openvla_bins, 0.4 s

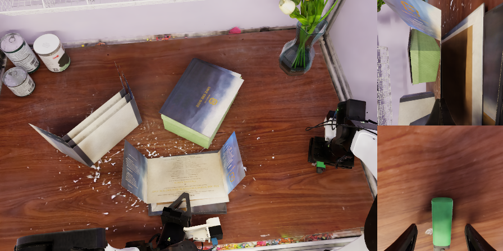R 381 93 893, 5 30 95, 98 16 -10, 63. L -9 190 819, 27 -70 66, 3 69 72, 1. Camera 874, -2 -43 -90

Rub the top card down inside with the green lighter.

128 128 128 128 128 128 173 128 128 128 128 128 128 0
